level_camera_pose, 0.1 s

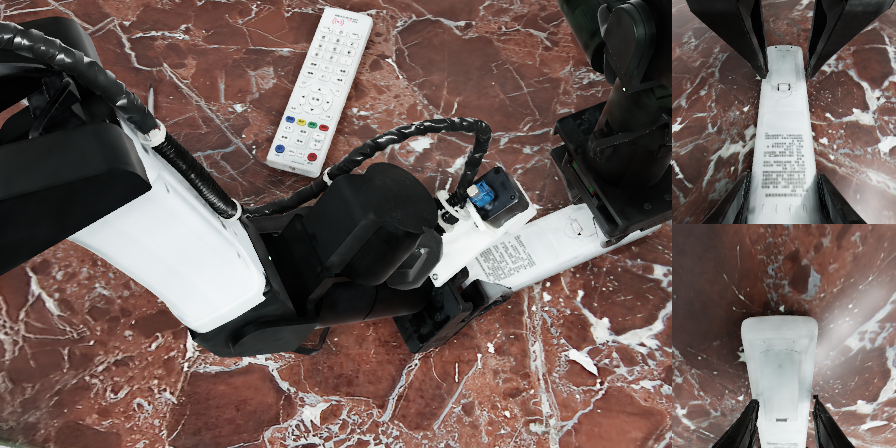R 214 661 384, 0 100 1, 40 1 -92, 40. L 118 681 344, 75 56 35, 42 1 -91, 49. Camera 700, 0 87 49, 100 0 0
R554665346500600501540501408040 L530670336575556535542501409049

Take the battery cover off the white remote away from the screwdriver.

R553666347501600502541502409040 L530670336575556535542501409006
